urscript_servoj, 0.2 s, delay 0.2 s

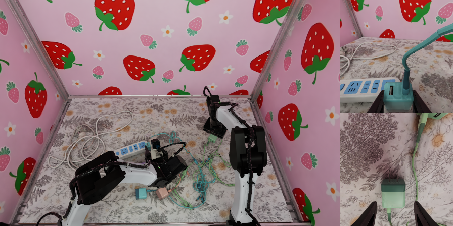R joints 6 120 94 -55 9 38, 438 -285 55, 17 -14 -98, -55 -84 2, 55. L joints -61 123 68 -4 -79 -53, 344 33 86, 90 40 -17, 39 -92 -9, 39. Camera -126 -54 887, 65 0 -76, -1 -100 0
servoj([0.1087, 2.1030, 1.6461, -0.9555, 0.1627, 0.6657]) # right
rq_move(108) # right
servoj([-1.0627, 2.1397, 1.1899, -0.0745, -1.3745, -0.9170]) # left
rq_move(150) # left

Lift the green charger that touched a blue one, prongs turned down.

servoj([0.0964, 2.1384, 1.6183, -0.8613, 0.1546, 0.6544]) # right
rq_move(106) # right
servoj([-1.0074, 2.0526, 1.0269, 0.2666, -1.3318, -0.7333]) # left
rq_move(255) # left
